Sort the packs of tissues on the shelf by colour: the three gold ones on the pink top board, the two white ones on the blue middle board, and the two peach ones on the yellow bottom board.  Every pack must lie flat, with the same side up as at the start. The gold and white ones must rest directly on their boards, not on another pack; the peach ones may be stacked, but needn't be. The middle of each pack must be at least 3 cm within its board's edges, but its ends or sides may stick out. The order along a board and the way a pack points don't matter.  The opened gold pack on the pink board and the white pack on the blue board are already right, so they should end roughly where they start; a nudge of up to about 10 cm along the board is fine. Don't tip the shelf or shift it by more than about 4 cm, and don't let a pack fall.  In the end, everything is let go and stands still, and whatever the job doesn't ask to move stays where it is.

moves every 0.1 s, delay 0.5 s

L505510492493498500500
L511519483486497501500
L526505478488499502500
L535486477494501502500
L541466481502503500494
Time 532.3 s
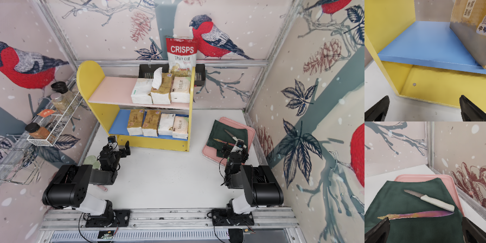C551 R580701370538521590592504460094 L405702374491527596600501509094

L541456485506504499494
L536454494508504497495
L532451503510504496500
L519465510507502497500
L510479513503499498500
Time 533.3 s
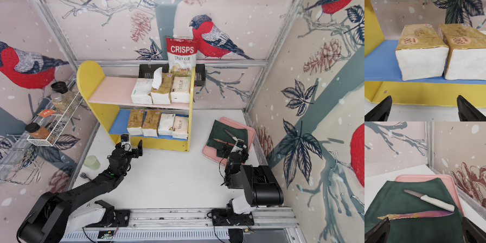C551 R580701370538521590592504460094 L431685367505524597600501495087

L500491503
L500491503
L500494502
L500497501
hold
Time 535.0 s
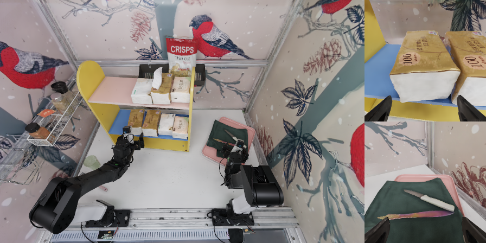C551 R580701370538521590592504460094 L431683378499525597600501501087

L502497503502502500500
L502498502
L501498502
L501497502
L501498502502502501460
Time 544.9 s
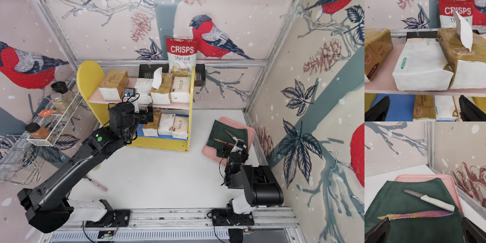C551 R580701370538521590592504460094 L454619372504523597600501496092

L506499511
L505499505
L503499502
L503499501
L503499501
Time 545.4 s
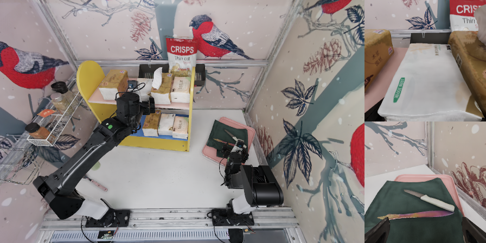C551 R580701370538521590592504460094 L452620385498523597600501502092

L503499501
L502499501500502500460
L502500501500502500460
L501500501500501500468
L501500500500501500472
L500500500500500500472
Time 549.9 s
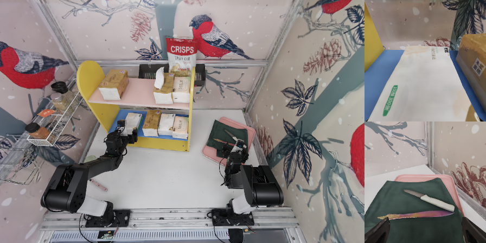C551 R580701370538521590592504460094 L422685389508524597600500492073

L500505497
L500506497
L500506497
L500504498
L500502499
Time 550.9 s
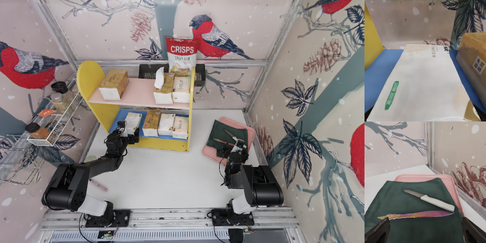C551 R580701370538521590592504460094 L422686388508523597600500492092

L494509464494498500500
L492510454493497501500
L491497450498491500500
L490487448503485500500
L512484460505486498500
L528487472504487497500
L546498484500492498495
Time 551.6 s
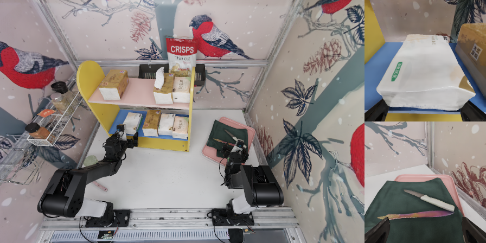C551 R580701370538521590592504460094 L421688381508526596600500492092

L552503489498493499495
L549499499498496499495
L546492508500497498500
L526490514501496498500
L513493516501495498500
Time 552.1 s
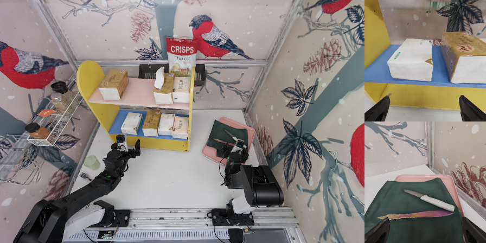C551 R580701370538521590592504460094 L431682364504520598600500496092

L502493511501495498500
L500491507502496497500
L499490504502496497500
L499490504502497497500
L499491504502497497500
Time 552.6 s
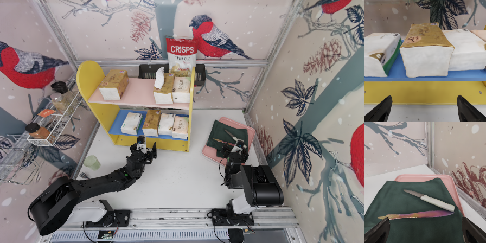C551 R580701370538521590592504460094 L451685364507524597600503492087

L499491504502497497500
L500492503501497498500
L500496502
hold
L499504499
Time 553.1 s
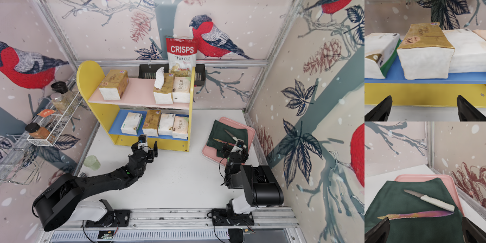C551 R580701370538521590592504460094 L452686366506524597600503493087

L499505499
L500504499
L500504499
L500502499
hold
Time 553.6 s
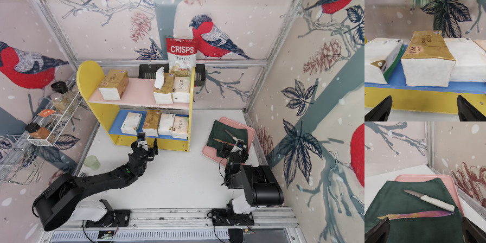C551 R580701370538521590592504460094 L452682367503521598600500497087

hold
hold
hold
hold
L502498511501502500500
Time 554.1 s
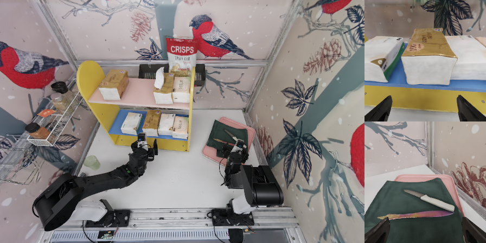C551 R580701370538521590592504460094 L451683367503523597600501497087

L503495523
L505494533
L506490537502502498500
L507490535503503498500
L507492533503503499500
L507494527502503499500
L507493523503502499500
L505493514503502499500
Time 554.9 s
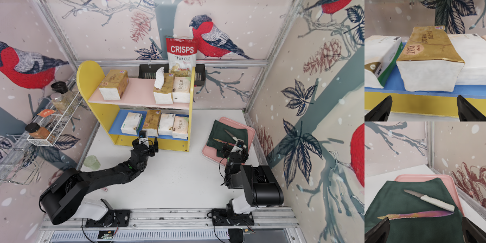C551 R580701370538521590592504460094 L451685373502525597600502498087

L504493509503502500500
L502493505503502500500
L502493505503502500500
L502493505503502499500
L502493505503501499500
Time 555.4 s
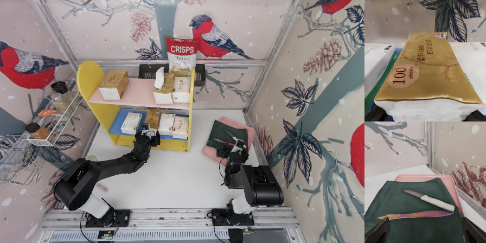C551 R580701370538521590592504460094 L453684384502525597600501498087

L501494504502501499460
L501495503502501499460
L500497501501500500471
L501497501501500499476
L501497501501500499476
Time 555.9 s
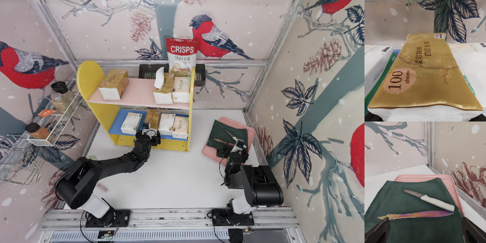C551 R580701370538521590592504460094 L453684385503525597600501497086

L501497501501500499476
L501497500
L500497500
L500497500
L500497500
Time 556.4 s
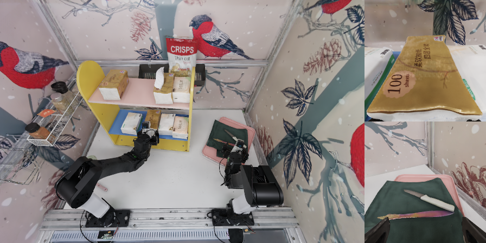C551 R580701370538521590592504460094 L454684385504524597600501496070

L500497500
L500497500
L500497500
L500497500
L500497500
L500497500
L500497500
L500497500
L500497500
L500498500
L500498500
L500498500
L500498500
L500498500
L500498500
L500498500
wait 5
L498497492497499503490
L496496484493497505490
L492491462492497507490
L490488444493497507490
L483495428492498509490
L474509420489498512490
L469510428488498514490
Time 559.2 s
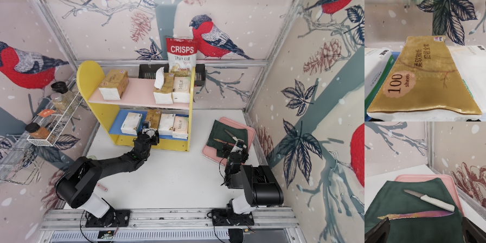C551 R580701370538521590592504460094 L454683385504524597600501495070

L469504438489497514490
L470491451491497513490
L473482459492496513490
L477463468493497511490
L480451473495498509490
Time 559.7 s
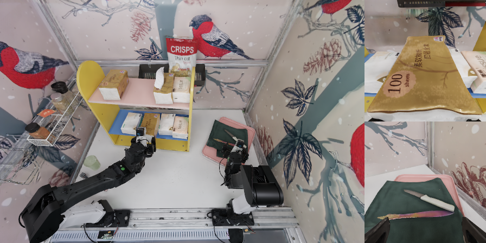C551 R580701370538521590592504460094 L453669362508523597600502491070

L481447482495498509490
L482448489495497509490
L485454495494497511490
L489459498494497512490
L495465501493500512490
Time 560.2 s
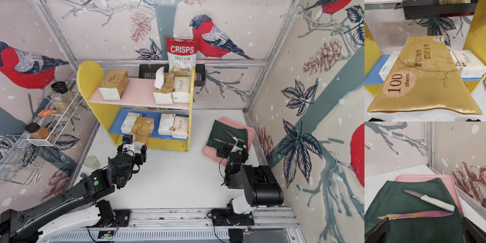C551 R580701370538521590592504460094 L448651344511524596599503488070

L501467503493502511490
L505458518498504505490
L508450531503505500490
L507472551503503501490
L512495564502503503490
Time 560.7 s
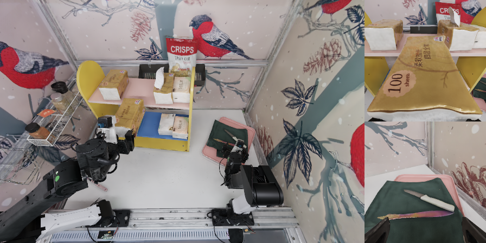C551 R580701370538521590592504460094 L444618340513520597599497487070

L518522574498504507490
L523534579496505508490
L525534578496505506490
L523530574498504504490
L519531557498504503490
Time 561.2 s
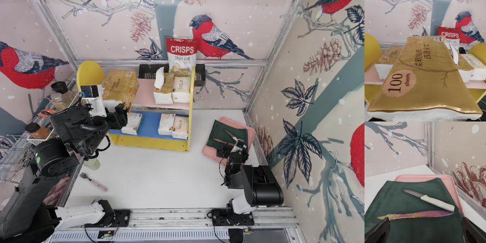C551 R580701370538521590592504460094 L441595351510513599599492491070

L515531540499503502490
L509529520498503502490
L506533510496502503490
L503528506496501504490
L502519504497501503490
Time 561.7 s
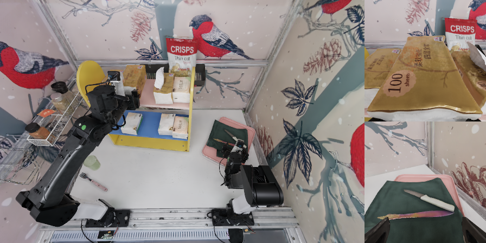C551 R580701370538521590592504460094 L445606380507519598600498493070

L500509502499501502525
L500505501500501501525
L500506501499501502519
L500514501496501503500
L501520502494501504500
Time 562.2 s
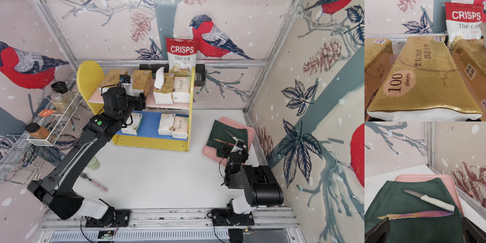C551 R580701370538521590592504460094 L447616387509523597600499491070

L501522502494501504500
L501519502494501504500
L501514501495500503500
L500507500497500501500
L501504501
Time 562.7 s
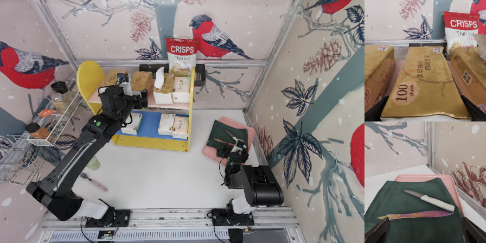C551 R580701370538521590592504460094 L447613387509518598600498491092

L501502501
L501501501
hold
hold
hold
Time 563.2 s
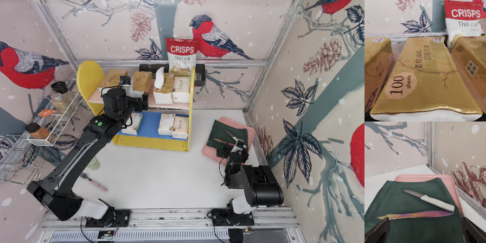C551 R580701370538521590592504460094 L447617387510523597600500490092

hold
hold
L500497500
L500497500
L500497500
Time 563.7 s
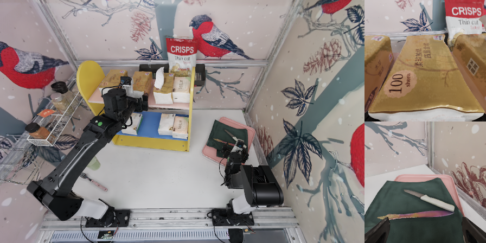C551 R580701370538521590592504460094 L447618387510524597600501490092

hold
hold
hold
hold
L497502490499499501500
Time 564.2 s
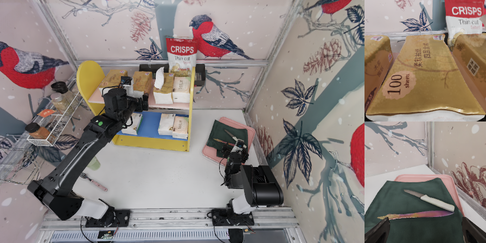C551 R580701370538521590592504460094 L447618387510524597600501490092

L495503480498497501500
L490504467498496503500
L486503455498494504500
L486488446506496515500
L490474443513497525500
L514481454516503542500
L535489468518507554500
L553505484517509563500
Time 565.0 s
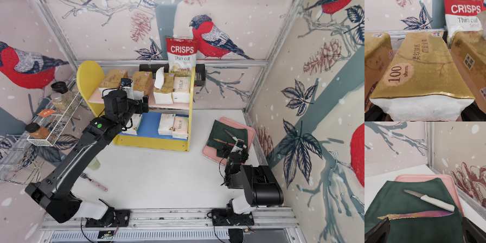C551 R580701370538521590592504460094 L448619383509525596600501491092

L561516493516509569500
L564519496516509571500
L564519495517510571500
L563518495517512564500
L562518496516513558500
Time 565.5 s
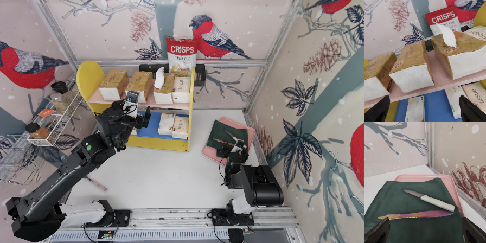C551 R580701370538521590592504460094 L456612363512512599591538484092

L549512507512509541500
L538504517509506527500
L520494519507502513500
L509490518505501506500
L501490511504500502500
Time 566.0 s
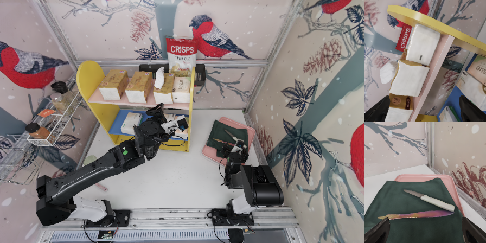C551 R580701370538521590592504460094 L485622360523511597527595482092

L500491506
L501494502
L501496501
L501496501
L501496501
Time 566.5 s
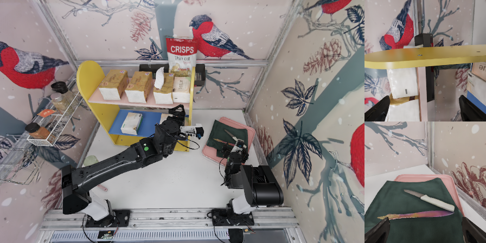C551 R580701370538521590592504460094 L497627366526513596495599488092

L500498501
hold
hold
hold
hold
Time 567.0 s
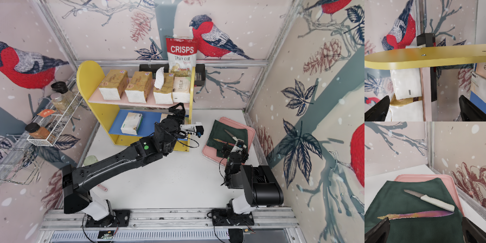C551 R580701370538521590592504460094 L497625366526511596495599490092

hold
L502502507499501500500
L503502515
L503502522
L503503524499502501500
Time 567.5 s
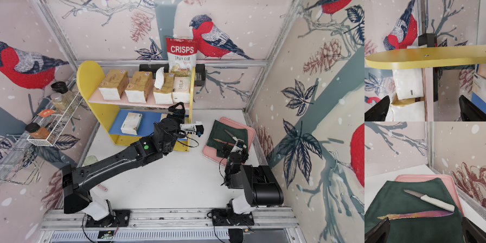C551 R580701370538521590592504460094 L497624367526510596496599491092

L502497518
L502490512499502502500
L503481506499501501500
L503478503500501500500
L502489506
L502502509498501503500
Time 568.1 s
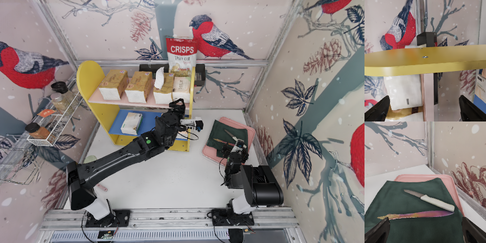C551 R580701370538521590592504460094 L497626374526511596496599490092

L501504512498501503500
L501504513
L502504512
L502504511
L502504511
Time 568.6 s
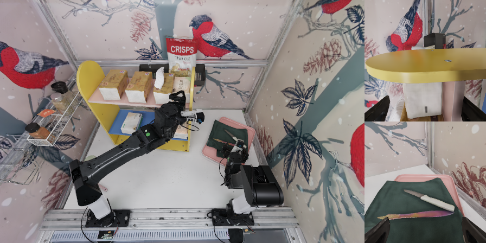C551 R580701370538521590592504460094 L498618378527509596498600491093

L502505511499500501500
L502507511
L502509510
L502506506
L502502503
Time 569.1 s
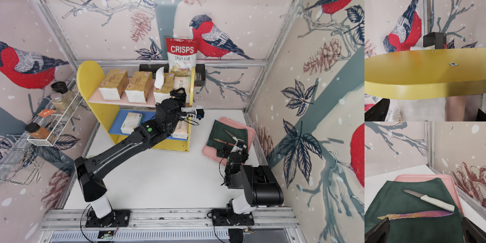C551 R580701370538521590592504460094 L499618383527510596497600491093

hold
hold
hold
L501512500
L501525500
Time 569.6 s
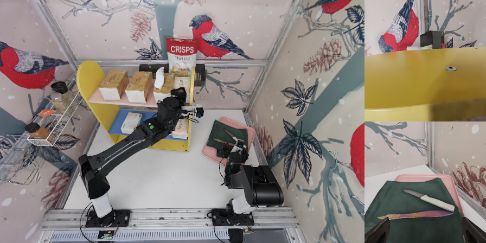C551 R580701370538521590592504460094 L499621387527511596496599490093

L501526500
L498516498
L497516497497500504500
L496516497496500505500
L492515491496499505500
L488515484496499505500
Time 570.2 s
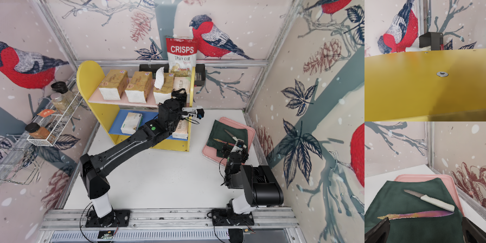C551 R580701370538521590592504460094 L500623388527509596498600492093

L485515479496499505500
L484515477495498505500
L485515476495498505500
L486515475495498505500
L487516477496499504500
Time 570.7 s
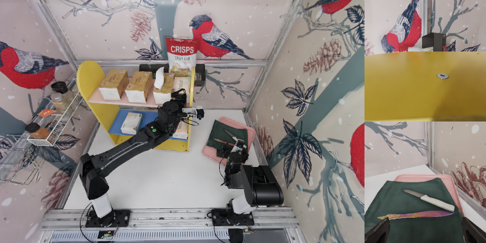C551 R580701370538521590592504460094 L499624387528506596500600494093

L488516479496499504500
L492497486496499504500
L495480493496498504500
L497480496496498504500
L498486497498498502500
